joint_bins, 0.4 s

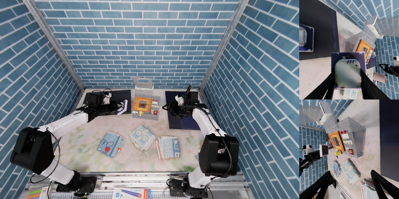R joints -2 97 74 -37 -43 19, 405 -207 169, 39 67 -63, 1 -69 -72, 93. L joints -14 97 64 -8 22 -40, 436 131 154, 59 -53 -60, 3 -73 68, 51. Camera -30 -91 800, 64 1 -77, 3 -100 1

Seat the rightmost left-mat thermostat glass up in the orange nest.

147 122 92 195 111 182 255 130 115 96 180 153 95 28
